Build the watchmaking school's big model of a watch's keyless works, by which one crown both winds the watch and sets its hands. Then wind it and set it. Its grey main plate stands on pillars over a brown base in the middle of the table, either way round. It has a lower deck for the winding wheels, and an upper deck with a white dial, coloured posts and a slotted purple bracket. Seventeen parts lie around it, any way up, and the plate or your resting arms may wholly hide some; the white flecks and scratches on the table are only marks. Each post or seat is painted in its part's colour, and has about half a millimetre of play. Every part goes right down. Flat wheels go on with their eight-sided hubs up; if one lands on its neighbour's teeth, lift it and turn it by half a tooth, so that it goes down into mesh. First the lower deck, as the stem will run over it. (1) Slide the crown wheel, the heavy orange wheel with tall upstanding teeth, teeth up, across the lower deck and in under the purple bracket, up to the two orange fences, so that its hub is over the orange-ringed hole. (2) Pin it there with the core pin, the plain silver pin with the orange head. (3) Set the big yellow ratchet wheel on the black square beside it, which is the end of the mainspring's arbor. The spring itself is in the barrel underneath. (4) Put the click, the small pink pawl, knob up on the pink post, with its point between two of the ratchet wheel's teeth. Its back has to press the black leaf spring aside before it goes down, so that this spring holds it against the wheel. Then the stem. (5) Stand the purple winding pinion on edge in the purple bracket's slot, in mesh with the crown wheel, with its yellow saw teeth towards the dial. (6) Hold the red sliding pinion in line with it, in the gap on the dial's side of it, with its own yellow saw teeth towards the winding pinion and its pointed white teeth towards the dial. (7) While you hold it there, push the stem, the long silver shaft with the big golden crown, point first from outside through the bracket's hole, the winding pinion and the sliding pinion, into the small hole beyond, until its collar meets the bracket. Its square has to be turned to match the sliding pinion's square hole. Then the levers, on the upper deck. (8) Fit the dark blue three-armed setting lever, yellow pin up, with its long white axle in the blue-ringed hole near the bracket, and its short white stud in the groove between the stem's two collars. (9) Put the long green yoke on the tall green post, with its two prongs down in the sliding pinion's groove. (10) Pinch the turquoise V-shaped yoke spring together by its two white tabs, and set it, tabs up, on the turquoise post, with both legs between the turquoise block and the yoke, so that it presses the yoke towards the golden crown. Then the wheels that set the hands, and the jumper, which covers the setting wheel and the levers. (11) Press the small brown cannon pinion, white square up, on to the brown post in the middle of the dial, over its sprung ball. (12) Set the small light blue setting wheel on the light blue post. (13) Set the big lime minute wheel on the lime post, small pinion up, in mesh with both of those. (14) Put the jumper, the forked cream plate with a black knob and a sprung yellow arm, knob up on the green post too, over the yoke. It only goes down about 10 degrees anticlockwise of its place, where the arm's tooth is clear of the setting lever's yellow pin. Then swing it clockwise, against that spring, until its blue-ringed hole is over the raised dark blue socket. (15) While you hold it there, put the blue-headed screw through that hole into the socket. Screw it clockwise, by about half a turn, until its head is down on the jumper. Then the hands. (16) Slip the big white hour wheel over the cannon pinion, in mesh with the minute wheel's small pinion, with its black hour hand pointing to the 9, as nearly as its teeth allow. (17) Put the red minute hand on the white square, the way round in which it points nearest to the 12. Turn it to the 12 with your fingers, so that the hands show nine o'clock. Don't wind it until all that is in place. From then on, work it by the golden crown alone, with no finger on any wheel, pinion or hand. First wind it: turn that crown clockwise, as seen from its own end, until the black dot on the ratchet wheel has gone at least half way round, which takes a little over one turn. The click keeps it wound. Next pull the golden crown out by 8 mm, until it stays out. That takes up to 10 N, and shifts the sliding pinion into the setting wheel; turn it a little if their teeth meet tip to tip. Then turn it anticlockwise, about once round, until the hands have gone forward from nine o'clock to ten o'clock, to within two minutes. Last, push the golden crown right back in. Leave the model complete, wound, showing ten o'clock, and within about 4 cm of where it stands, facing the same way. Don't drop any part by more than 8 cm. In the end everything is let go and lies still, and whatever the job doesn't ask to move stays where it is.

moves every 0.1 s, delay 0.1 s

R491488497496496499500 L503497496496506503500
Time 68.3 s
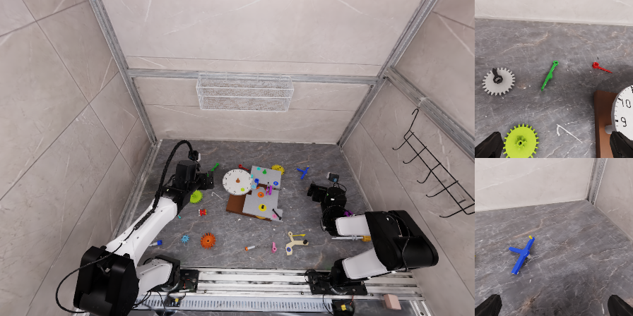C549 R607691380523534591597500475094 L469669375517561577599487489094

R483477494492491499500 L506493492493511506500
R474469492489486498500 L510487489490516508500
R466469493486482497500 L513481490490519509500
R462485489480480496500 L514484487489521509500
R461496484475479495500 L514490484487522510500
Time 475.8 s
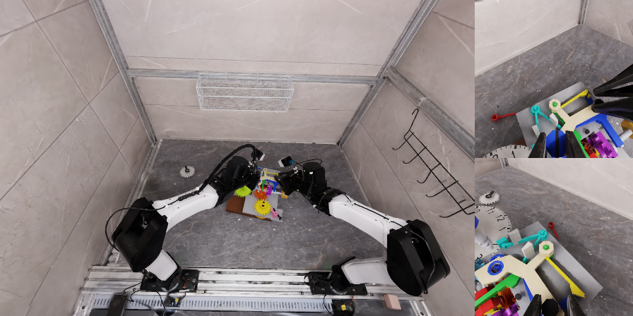C549 R547673379446550568578499563024 L528661376561544565573501431017

R498509498
R498508498
R498505498
R498504497
R498503497
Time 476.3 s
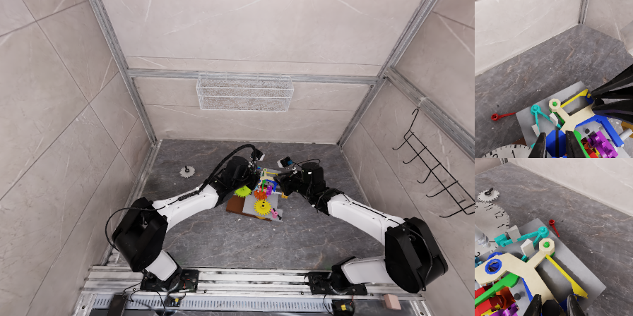C549 R547674379446551567578499563024 L527661376561545565573501431017

R499503497
R499503497
R499504497
R499505497
R499504497
R499503498
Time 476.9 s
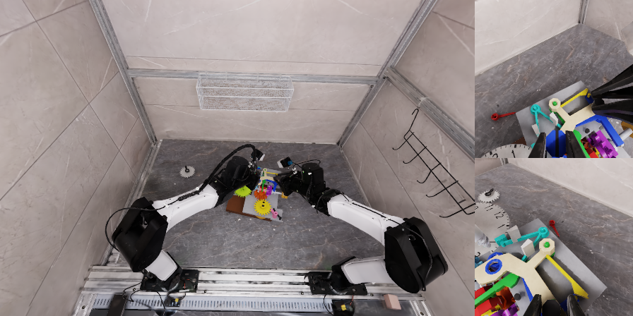C549 R547675378446550567578500563024 L527661376561545565573501431017

R499501499
hold
R500501499500500500482
R500501499500500499482
R500501500500500499492
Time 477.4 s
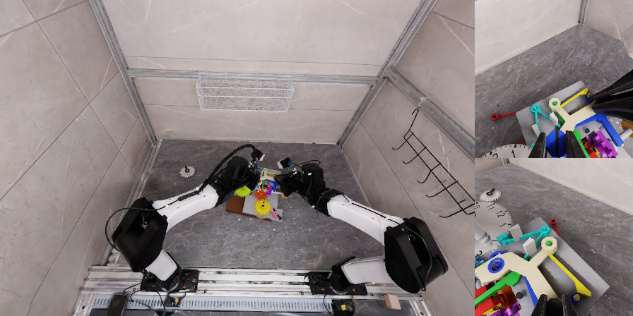C549 R547675378445550567577500563013 L527661376561545565573501431017

R501501500500500499493
R500501500500500499493
R499501499500503499490
R498501497500507499490
R497501497500510499490
R497501497500511500490
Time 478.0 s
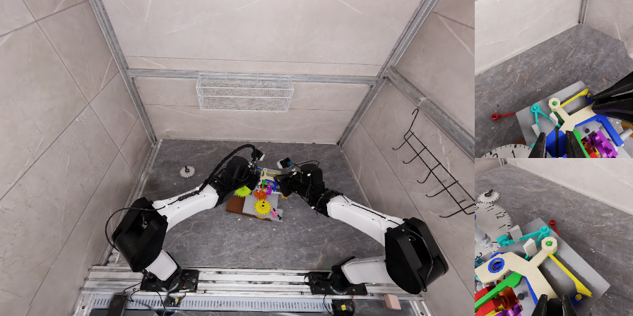C549 R546675378449550570580500559013 L527661376561545565573501431017

R497501497500511500490
R497501497500511500490
R498501498500508500490
R499501499500505500490
hold
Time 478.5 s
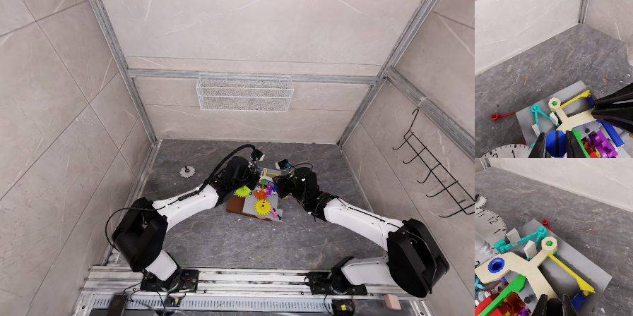C549 R545675377457550575586500550013 L527661376561545565573501431017

hold
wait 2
L500503499499500501490
L501506498498500502490
L501509497497501503490
L502511497497501504490
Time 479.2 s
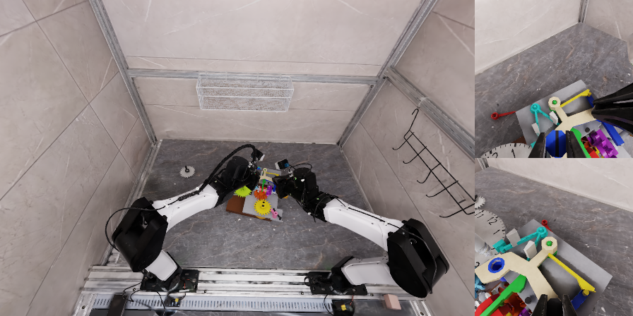C549 R545675377457550575587500550013 L527662375561546565573501431017

L502511497497501504490
L502510498497501503490
L502506498498501502490
L503503498
L503500499
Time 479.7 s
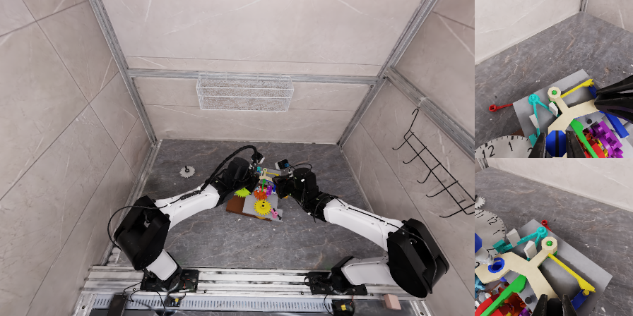C549 R545675377457550575587500550013 L527666375559550563573501431017

L503500499
L503500499
L503500499
L503499499
L503498499
L502497500
L502497500
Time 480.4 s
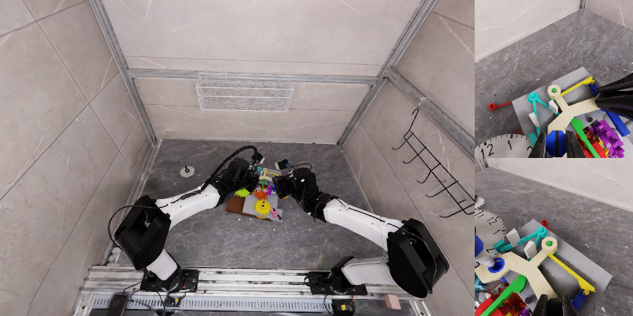C549 R545675377457550575587500549013 L527666375559551563572501431017

L502496500
L502496501
L502496501
L502496501
L502497500
L501498500
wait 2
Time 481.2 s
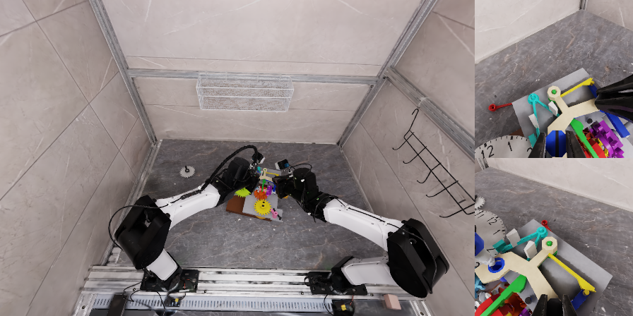C549 R545675377457550575587500549013 L527666375559551563572501431017

hold
L501499500
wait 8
L501502500
L500503500499500501490
L500504501
L500505501
L499506500
L499507500499499501490
L499507500
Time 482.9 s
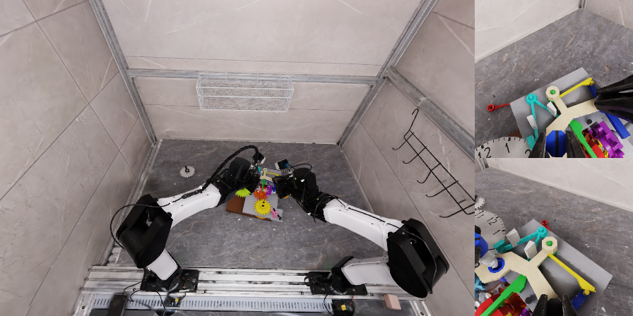C549 R545675377457550575587500549013 L528667375559552562572501431017

L499508500498499502490
L498508500
L498508501
L498508501
L498510501498499502490
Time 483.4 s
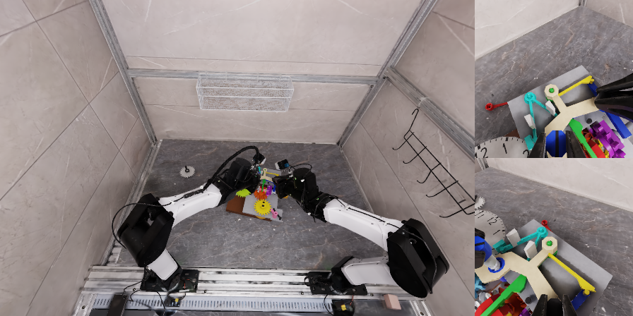C549 R545675377457550575587500549013 L528668375559552562572501431017

L498511500498499502490
L497512500498499502490
L497514500497499503490
L497515500497499503490
L497517500497499503490
L497518499496499503490
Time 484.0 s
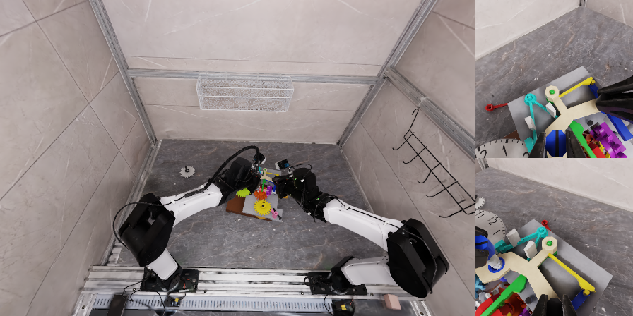C549 R545675377457550575587500549013 L528668376558552562572501431017

L497518499496500503490
L497518498496500503490
L497518498496500503490
L497518498496500503490
L497518498496500503490
L497518498496500503490
L497517498496500503490
L497517498496500503490
L497517498496500503490
L497517498496500503490
L497517498496500503490
L497517498496500503490
L497517498496500503490
L497512498496500503490
L497507498496500503490
L497501498496500503490
L497496498496500503490
L496491497497500502490
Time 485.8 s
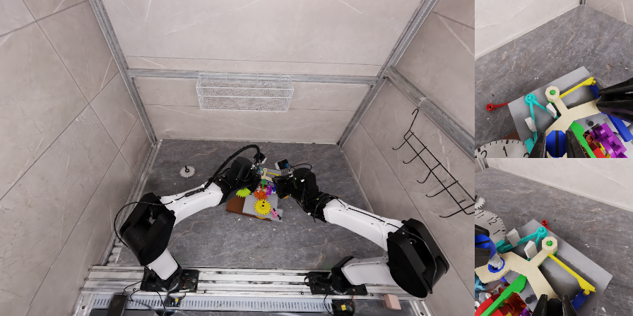C549 R545675377457550575587500549013 L528668376558554561572501431017

L496486497
L496486498
L497487499
L497488499
L497488500
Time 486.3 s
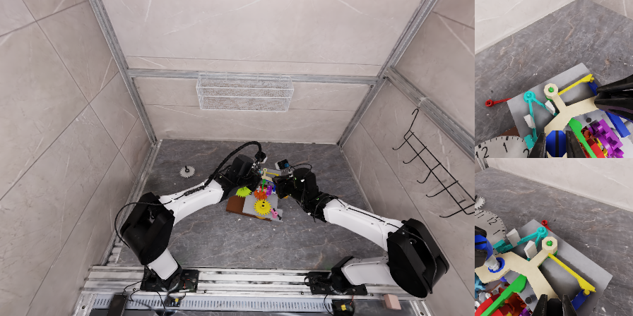C549 R545675377457550575587500549013 L528668375557558559572501430017

L497487500
L497487500
L497488500
L498488500
L498489499
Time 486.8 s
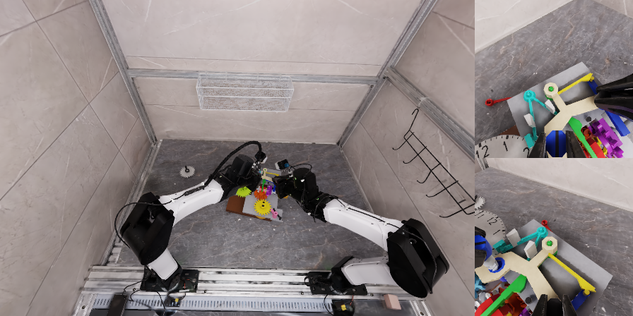C549 R545675377457550575587500549013 L528667375557558559572501430017

L499491499
L500494500
hold
hold
L500502501
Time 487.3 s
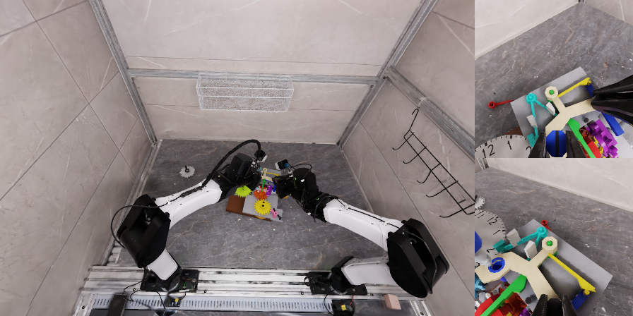C549 R545675377457550575587500549013 L528664375557556560572501430017

L500502501
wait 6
L489502509501496500490
L480502516501494500490
L474502520501492499490
L477502518501493499490
L491503507502497499490
L502504497502501499490
L507505492502502498490
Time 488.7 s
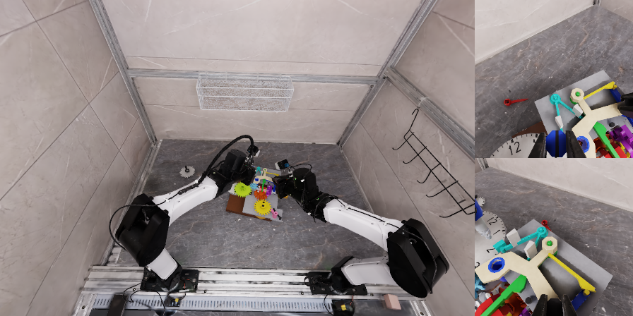C549 R545675377457550575587500549013 L522664381554555564576501435017

L507507490502503499490
L508505489502503499490
L508503490503503498490
L507501491503503498490
L507501491503503498490
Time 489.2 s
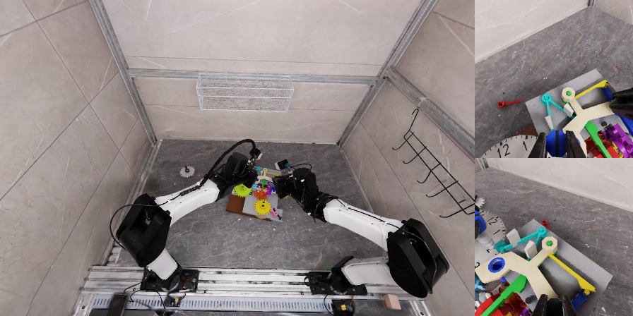C549 R545675377457550575587500549013 L524666378556554563574501433017

L506499491503502498490
L504499493502502498490
L502500494
L500500496
L500500496
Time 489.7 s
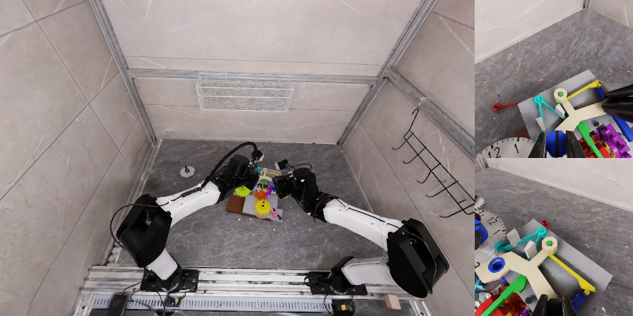C549 R545675377457550575587500549013 L526665377558552563573501432017

L499500496
L499501495
L500500496
L501500497
L502499499
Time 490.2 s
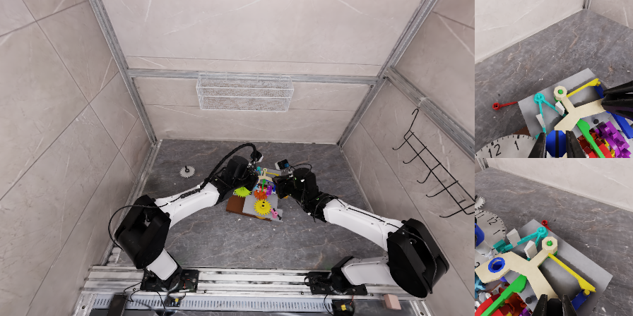C549 R545675377457550575587500549013 L526665376558551563573501432017

hold
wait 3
L502501497
L504502495500501501490
L504502496
L502501498
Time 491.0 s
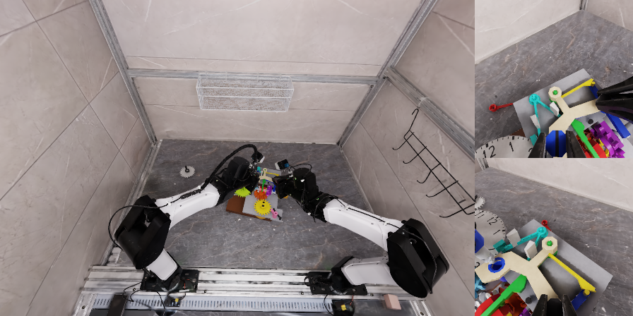C549 R545675377457550575587500549013 L527666374560551562572501430017

hold
L498500502
L498500502
L498500502
L498500502
L498500502
L498500501
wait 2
L497500502
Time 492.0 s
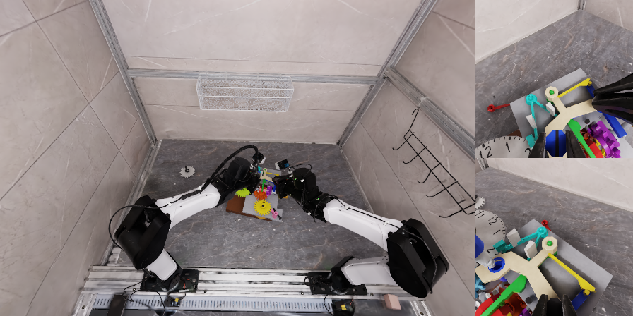C549 R545675377457550575587500549013 L527666375559551562572501431017

L496500504
L496500503
L497500502
L497502502
L497503503500499501490
L497505503
L497506503499499501490
L498508502
L498509503498500502490
L498511503
L498512503498500502490
L498513503498500502490
L498515503497500503490
L498516503497500503490
L498517503497500503490
L498519503496500503490
L498521503496500504490
L498522504496499504490
L498522504496499504490
L498521503496500504490
L498520503496500503490
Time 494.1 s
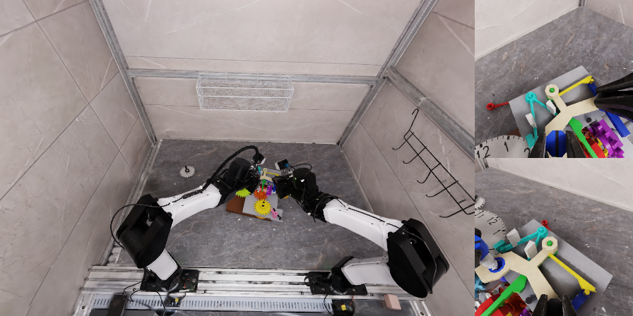C549 R545675377457550575587500549013 L528668375559553562572501431017

L498519503496500503490
L498518503496500503490
L497518503497499503490
L497518503497499503490
L497518503497499503490
L497517502496500503490
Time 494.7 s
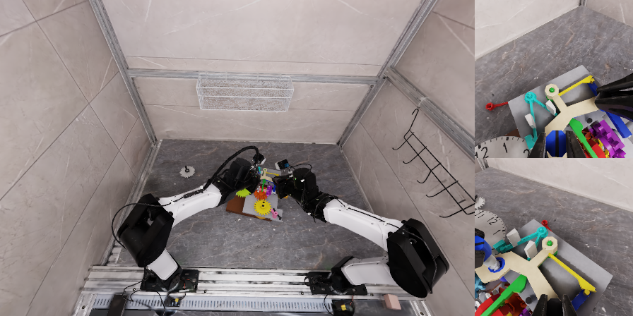C549 R545675377457550575587500549013 L528669375558553562572501431017

L497515500497500503490
L497508499
L498502499
L498501499
L498501499
L498501499
L498501499
L498501499
L498501500
L498501499
L498501499
L498501499
L498500500499499501514
